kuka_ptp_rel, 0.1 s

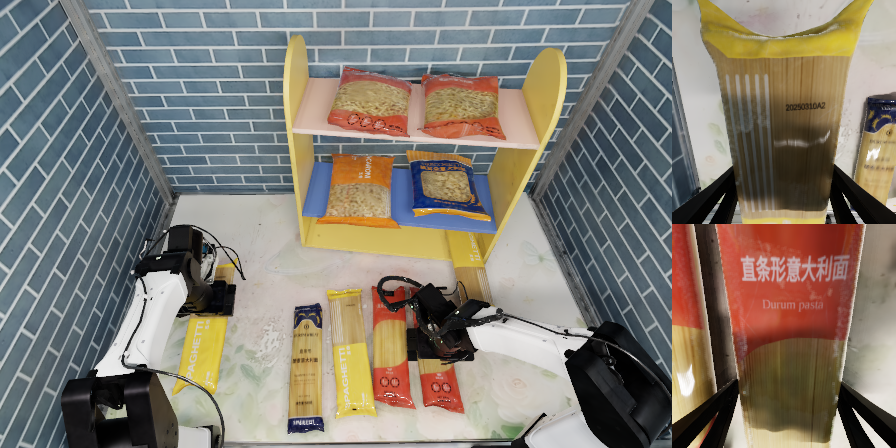R joints 36 88 44 -36 8 36, 230 -165 14, 21 -1 -98, -2 -100 1, 91. L joints 6 81 64 -59 2 5, 286 329 127, 24 0 -97, 1 -100 0, 80. Camera -114 59 882, 64 0 -77, -1 -100 -1

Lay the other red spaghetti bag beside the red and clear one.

R: PTP_REL {A1 0.07, A2 -1.78, A3 -0.79, A4 0.14, A5 0.06, A6 0.07}
R: GRIP(92.4)
L: GRIP(69.0)
